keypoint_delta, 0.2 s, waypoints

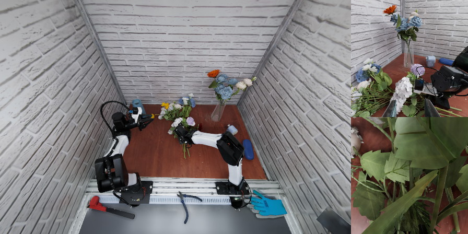R 76 855 477, -2 85 53, 94 -16 30, 9. L -150 599 472, 91 0 40, 40 -2 -91, 29. Camera 894, 1 78 63, 100 -1 0

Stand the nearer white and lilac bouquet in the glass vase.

R512470483502485523486488517 L500500500502499496498500504
